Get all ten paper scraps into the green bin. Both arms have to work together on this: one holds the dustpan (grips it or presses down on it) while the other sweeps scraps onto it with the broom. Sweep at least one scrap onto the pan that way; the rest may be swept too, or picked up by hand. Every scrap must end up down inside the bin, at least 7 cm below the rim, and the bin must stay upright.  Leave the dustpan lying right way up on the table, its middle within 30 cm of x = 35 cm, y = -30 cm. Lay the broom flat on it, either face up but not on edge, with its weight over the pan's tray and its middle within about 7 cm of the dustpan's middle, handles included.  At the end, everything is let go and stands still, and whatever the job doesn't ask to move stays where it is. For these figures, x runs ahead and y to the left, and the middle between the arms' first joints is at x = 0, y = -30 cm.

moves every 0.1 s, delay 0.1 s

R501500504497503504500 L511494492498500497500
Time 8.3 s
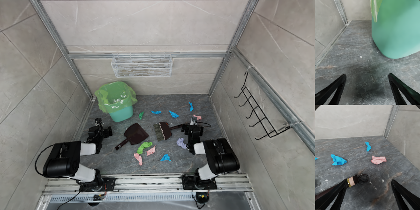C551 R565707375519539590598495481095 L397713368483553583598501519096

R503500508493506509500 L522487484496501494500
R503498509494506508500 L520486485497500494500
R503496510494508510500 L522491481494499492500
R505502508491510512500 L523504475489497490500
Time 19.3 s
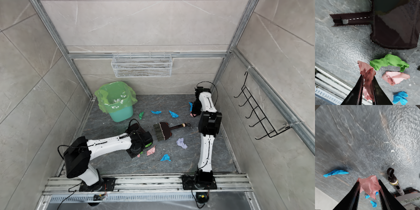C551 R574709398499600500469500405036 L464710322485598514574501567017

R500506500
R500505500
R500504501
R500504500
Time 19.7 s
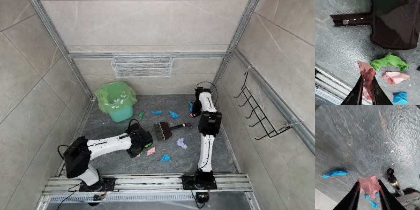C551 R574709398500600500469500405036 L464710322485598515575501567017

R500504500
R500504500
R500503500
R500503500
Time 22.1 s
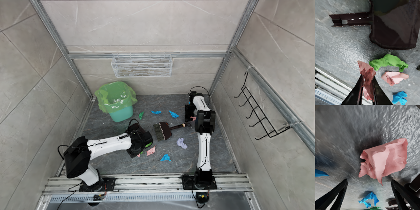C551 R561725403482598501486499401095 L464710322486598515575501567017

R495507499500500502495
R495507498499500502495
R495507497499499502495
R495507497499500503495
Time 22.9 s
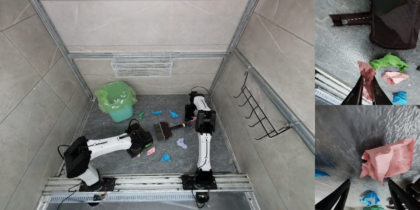C551 R560725404480598503485500401082 L464710322486598515575501567017

R497507498499499501495
R498507498499500501495
R498507498499500500495
R498507498498500500495
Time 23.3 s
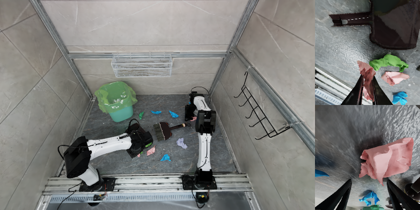C551 R560725404479598503485500401075 L464710322486598515575501567017

R498507498498500500495
R498507498498500500495
R498507498499500500495
R499507498499500500495
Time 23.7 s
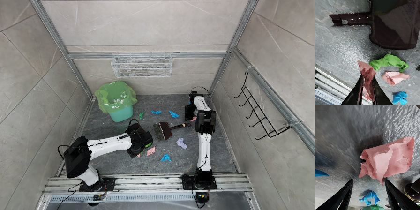C551 R560725404479598503485500401069 L464710322486598515575501567017

R499507498498500500495
R499507499498500500495
R499507499498500500495
R499507499498500499495
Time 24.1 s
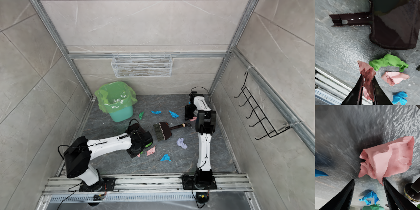C551 R560725404479598503485500401062 L464710322486598515575501567017

R499506499499500499495
R499506499499500499495
R499507498498500499495
R500507498498500499495
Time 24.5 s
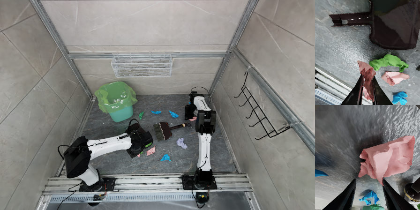C551 R560725404479598503485500401056 L464710322486598515575501567017

R499507499498500499495
R500506499498500499495
R500506499499500499495
R499506499499500500495
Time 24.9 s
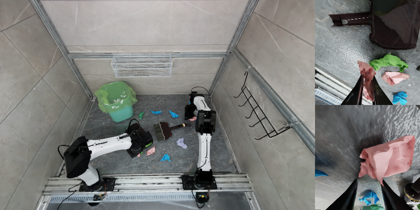C551 R560725404479598503485500401049 L464710322486598515575501567017

R499506498499500500495
R500506498499500500495
R500506498499500499495
R500506498499500499495
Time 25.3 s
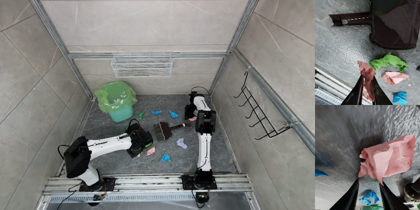C551 R560725404479598503485500401043 L464710322486598515575501567017

R500506498498500499495
R500506499499500499495
R500506499499500499495
R500506499499500500495
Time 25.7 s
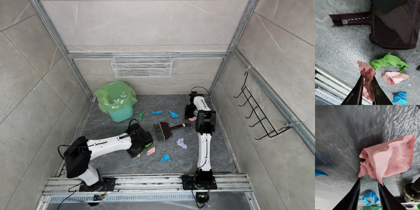C551 R560725403479598503485500401036 L464710322486598515575501567017

R500506499499500500495
R500506499499500500495
R500506499499500500495
R500506499499500499495
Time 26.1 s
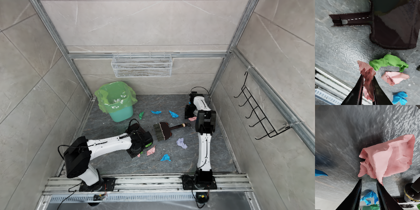C551 R560725403479598503486500401029 L464710322486598515575501567017

R500506499499500499495
R500500499499500499495
R500494499499500499495
R496480497499500500495
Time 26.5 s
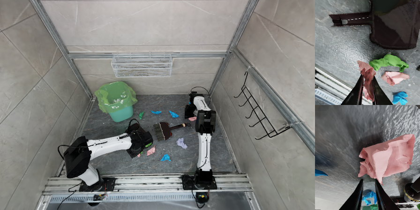C551 R560725403479598503486500401024 L464710322486598515575501567017

R491466496499500500495
R479455492499500500495
R470443489501500500495
R476449492502501500495
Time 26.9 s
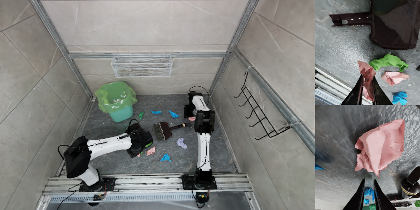C551 R556723402480598499487496401017 L464710322486598515575501567017

R487452496504502501495
R499454502507503501495
R504455505508503501495
R504455506508503501495
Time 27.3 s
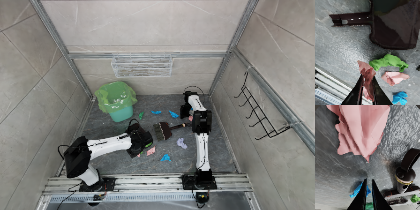C551 R550722399480598494489492401008 L464710322486598515575501567017

R504456506508503501495
R504460506508502501500
R502469504507501501500
R500483502504500501500
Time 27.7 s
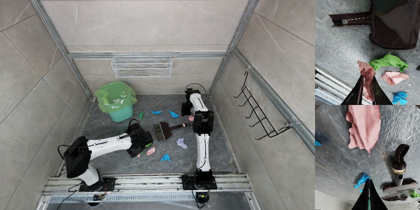C551 R551713400480598500487497401000 L464710322486598515575501567017

R498496501501500501509
R498504500
R498506501
R499505501
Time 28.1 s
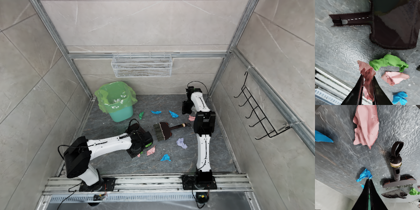C551 R552709400480598502486500401000 L464710322486598515575501567017

R499505501
R499506501
R499506501
R499505501
R500505501
R500505500
R500503500
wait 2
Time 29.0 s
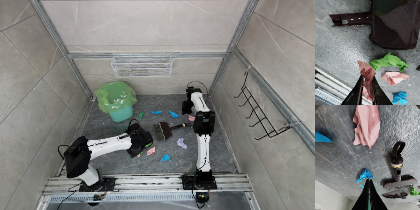C551 R552710400480598502486499401000 L464710322486598515575501567017

hold
R514501498500504500527
R529502496500508500527
R527501496500507500515
R531495496501508499534
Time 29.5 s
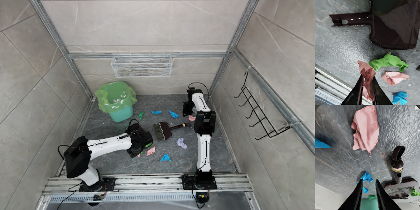C551 R555713400480598501483497402027 L464710322486598515575501567017

R526489498503507499534
R524488497502507499518
R517485497503505499500
R516484498504504499506
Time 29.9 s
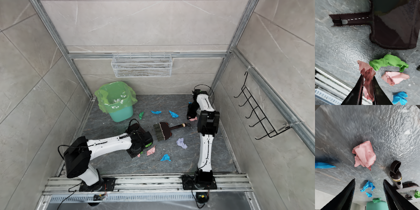C551 R564715399480598501475496403061 L464710322486598515575501567017

R515485498504503499506
R514485498504503499500
R513485499504502499500
R512485498503502499500
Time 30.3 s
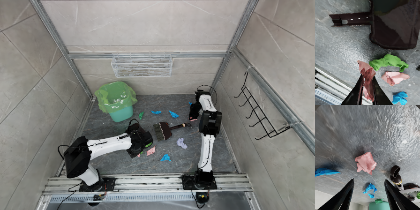C551 R568716399480598502472496404066 L464710322486598515575501567017

R511484498503501499500
R510485498503501499500
R510485498503501499500
R507485498503500499500
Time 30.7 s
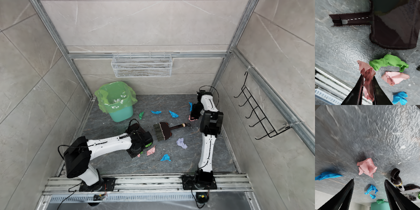C551 R571716399480598502469496405066 L464710322486598515575501567017

R505485498503500499500
R503485499503499499500
R502485499503499499500
R502485499503499499500
R502485499503499499500
R502486498503499499500
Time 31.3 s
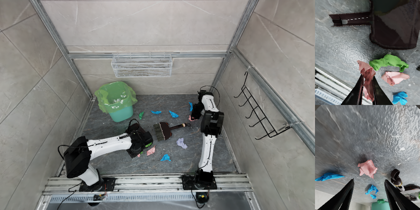C551 R572716399480598503469496405066 L464710322486598515575501567017

R502489498
R501495499
hold
R500504500
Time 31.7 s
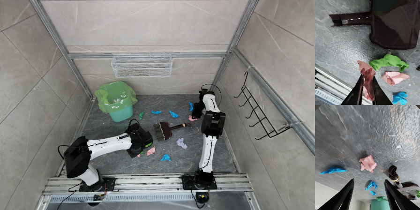C551 R573711398480598506469500405066 L464710322486598515575501567017

R500504500
R500504500
R500504500
R500504500
R500504500
R500504500
R500503500
R500503499
R496515502499507500500
R492526505499514500500
R489535506499516500500
R488535510501516500500
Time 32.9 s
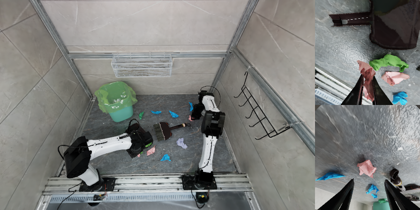C551 R572718397480598505462497408066 L464710322486598515575501567017

R491526512502511499500
R495519511502507499500
R498513509502505499500
R499512504501503499500
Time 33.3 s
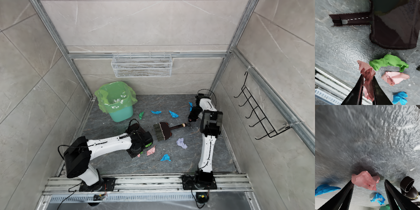C551 R570724399480598508455498411066 L464710322486598515575501567017

R498510501500502499495
R498509499499502499495
R498509498499502499495
R497508497498501500495
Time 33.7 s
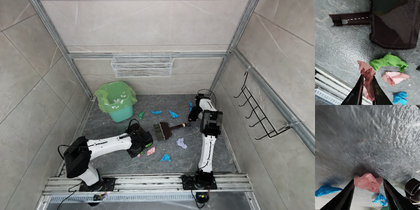C551 R570725400481598510454500411061 L464710322486598515575501567017

R497508497498501500495
R497508498498501499495
R498508498498501499495
R498508497498501499495
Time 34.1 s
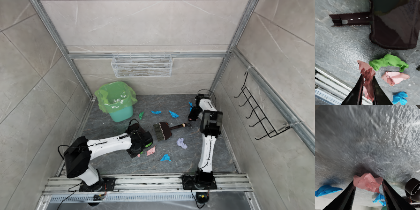C551 R570725400481598510453500412055 L464710322486598515575501567017

R498508497498500499495
R498508497498500499495
R499508498498499499495
R499508498498499499495
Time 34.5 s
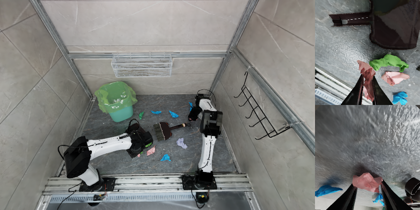C551 R570725400481598510452500412047 L464710322486598515575501567017

R499508498498499500495
R499508498498499500495
R500508498498499500495
R500507498498499500495
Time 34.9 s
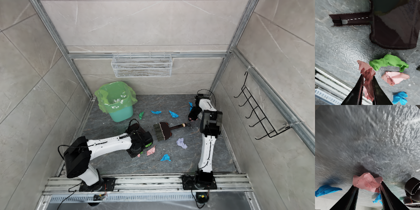C551 R570725400481598510452500412042 L464710322486598515575501567017

R500507498498500500495
R500507498498500500495
R500507498498500500495
R500507498498500500495
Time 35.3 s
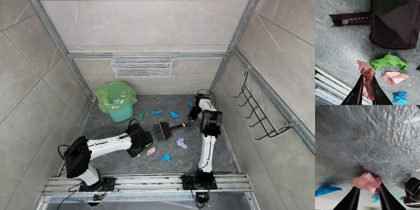C551 R570725400481598510452500412036 L464710322486598515575501567017

R500508498498500500495
R500507498498500500495
R500507498498500500509
R500501498
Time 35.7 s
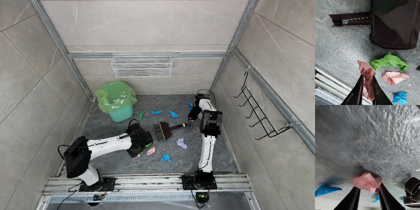C551 R570725400481598510453500412035 L464710322486598515575501567017

R500495498
R500481498
R501468499
R501456499
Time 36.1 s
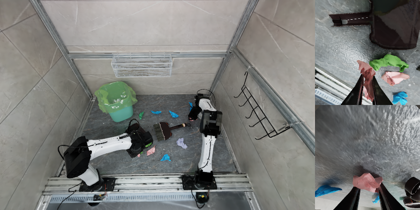C551 R569725400482598508453499412035 L464710322486598515575501567017

R501445501
R501454500
R500466498
R500477495
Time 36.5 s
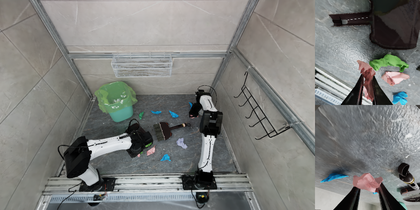C551 R570716401482598508453498412035 L464710322486598515575501567017

R500478498
R501478501503500500500
R501478502504500500500
R501479503504500500500
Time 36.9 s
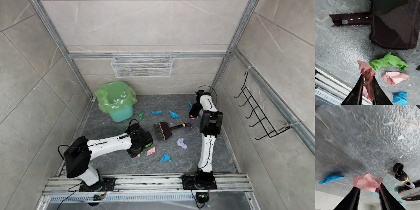C551 R569716399482598505453496412035 L464710322486598515575501567017

R501481503504500500500
R501482503504500500500
R501486502503500500500
R501492502
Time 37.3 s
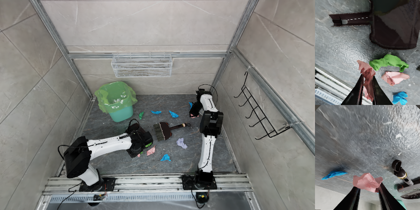C551 R570712400482598507453498412035 L464710322486598515575501567017

R500498501
R500502500
R500503500
R500503500
R500503500
R500503500
R500503500
R500503500
R500503500
R500503500
R493502497501492499500 L497494505500502499500
R486501494502484497500 L494487511500504497500
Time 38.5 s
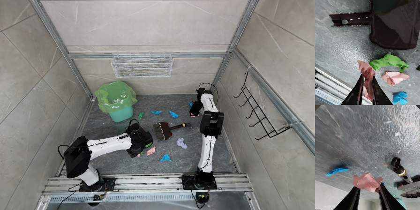C551 R570710400482598508453499412035 L464710322486598515575501566017

R480501492503477496500 L492481516500507496500
R476495492505473495500 L490476519501508495500
R477490494507471494500 L492473520502509495500
R480489495507471493500 L494472520503510494500
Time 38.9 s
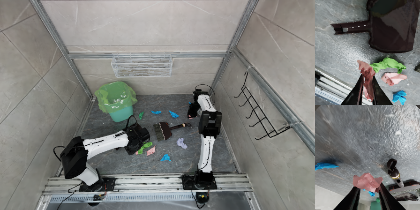C551 R562712397482598505475500403035 L461706326488598515578500562017

R481491495507471493500 L495472521503510494500
R481493494506471493500 L494472521504511494500
R481495492505470494500 L495471522504511494500
R482494493505470494500 L495471522505511494500
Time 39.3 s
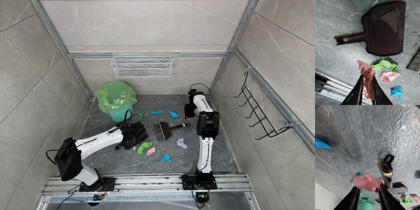C551 R556711394485599504499504400035 L458702331493598516582497557017

R482493493506470494500 L496470522506511495500
R481493493506471493500 L495470522506511495500
R480492493506471493500 L496469522507511495500
R480492494506470493500 L495468523507510495500
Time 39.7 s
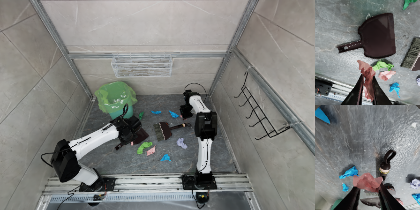C551 R549710391488599503527506404035 L455696337497598519587493549017

R481493494505470494500 L496468522508510495500
R483494493505471494500 L496467522508510496500
R482494493505471494500 L496467523509510496500
R482494492505471494500 L495467523509510496500
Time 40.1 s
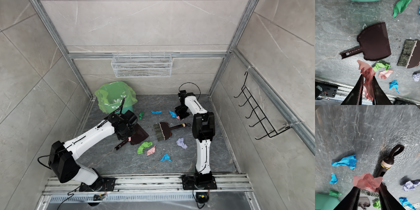C551 R542709389491600503553508416035 L452690342500597522590491542017

R481493493505470494500 L494467523510510497500
R481493494505470494500 L494466523510510497500
R481494494505470494500 L495465524510510497500
R481494493505471494500 L495465524511509497500
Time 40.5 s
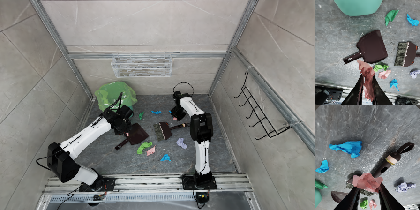C551 R535708386494600504575507434035 L449684348502596527593488534017

R481494492505471494500 L494466524511509498500
R481494493505471494500 L494468524510509499500
R481494494505471494500 L494468525510508499500
R481494495505471494500 L494469527510508499500
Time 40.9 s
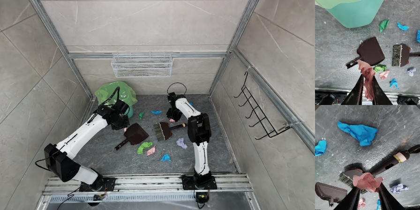C551 R528708382497600504591504458035 L446676353505594532596486526017

R481495494504471494500 L494473527510508500500
R481494494504471494500 L493474527509508500500
R481494494504470494500 L493473527510508500500
R481494494504470494500 L493472528510507500500
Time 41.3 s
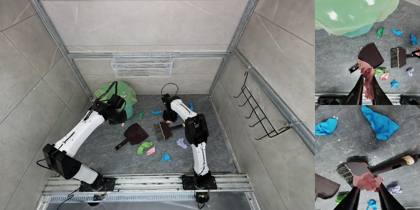C551 R521708380500600506599501485035 L443671359506593537597486519017

R480494494504471494500 L493472528510507501500
R480493494504471494500 L493472529510507501500
R480493495504471494500 L492473529510507501500
R481493496503472494500 L491474528510506501500
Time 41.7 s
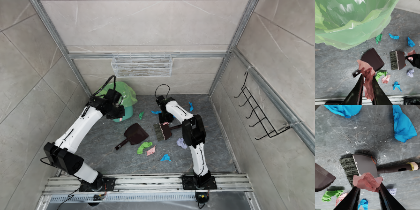C551 R514707376503600507599496514035 L440665365506591541598487513017

R487493499503479496500 L494478522509505501500
R488495499503480496500 L496479520509505501500
R489499498502481496500 L497481519508504500500
R488499498502482495500 L496480520508503500500
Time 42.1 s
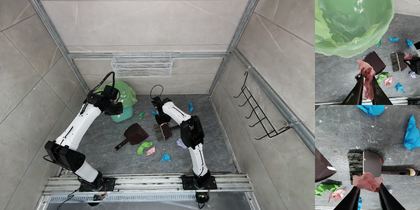C551 R509706374504599510593493535035 L438662370506590544599490508017

R490499499502486496500 L497482517508502499500
R492499500502488497500 L498483515508502499500
R494501500501489497500 L499483514507502499500
R493502500501489497500 L498482516508501499500
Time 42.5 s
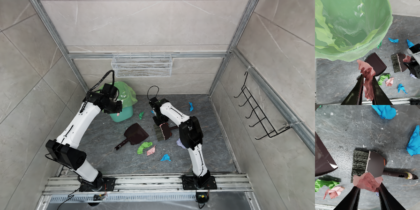C551 R506705373505599511588490547035 L436661372506589545599491506017

R490502499501488496500 L498482517508501498500
R489502499501488496500 L497483516508501499500
R492503500501490497500 L498484515508501498500
R496506501500494497500 L500484514507501498500
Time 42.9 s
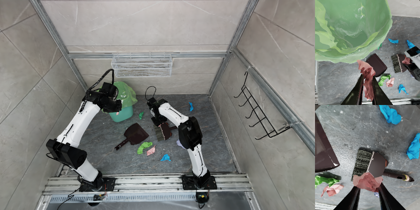C551 R504704372505599513582489556035 L436660373505589545599491505017

R499507502500496497500 L500484513507501498500
R500507502500498498500 L501484513507500498500
R499507502 L500485511507500498500
R499507502 L500486511507500498500
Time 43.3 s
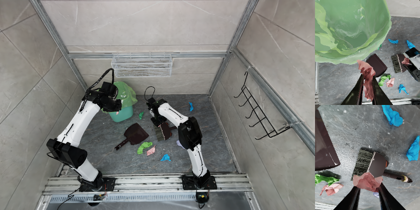C551 R503704372505599513580488558035 L436659374506589546600491504017

R499507502 L500488510507500498500
R499505502 L501489509506500498500
R498502502 L502491507505500499500
R498499502 L501493504503500499500
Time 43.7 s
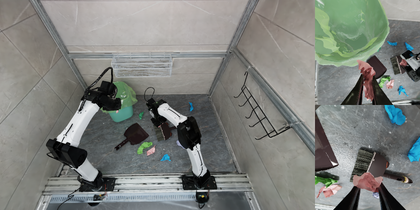C551 R503706372507599513580487559035 L435658375506587549599490504017

R499499501 L501496502
hold
hold
R493499497500492498500 L498498504501501501500
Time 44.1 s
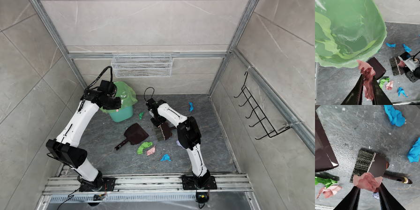C551 R503706372506599513579487559035 L436656376507586551599490504017

R486498494501484496500 L495495508502501501500
R480499492501477495500 L493493512502502502500
R478500489500474494500 L492495514502502502500
R481501491499473493500 L493498514501503503500
